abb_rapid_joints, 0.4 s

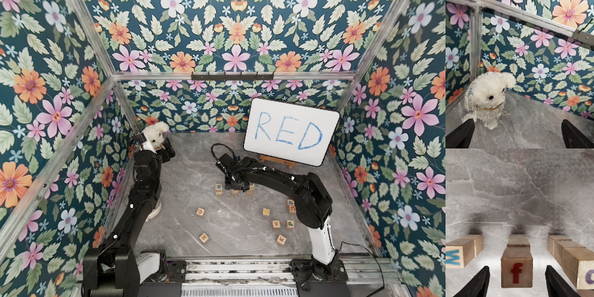R joints 48 119 95 -53 14 47, 332 0 92, 32 0 -95, 0 -100 0, 58. L joints 1 67 43 17 -7 -18, 406 330 300, 98 14 -13, 17 -94 28, 93. Camera -122 63 907, 64 0 -77, -1 -100 0
T_ROB_R: MoveAbsJ [48.1,118.8,95.4,-53.4,14.3,46.8], vmax, fine, tool0;
T_ROB_R: g_MoveTo 58.2;
T_ROB_L: MoveAbsJ [1.2,66.8,43.1,17.1,-7.3,-18.4], vmax, fine, tool0;
T_ROB_L: g_MoveTo 92.6;

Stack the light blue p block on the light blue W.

T_ROB_R: MoveAbsJ [47.4,115.3,102.8,-63.2,13.7,43.3], vmax, fine, tool0;
T_ROB_R: g_MoveTo 57.6;
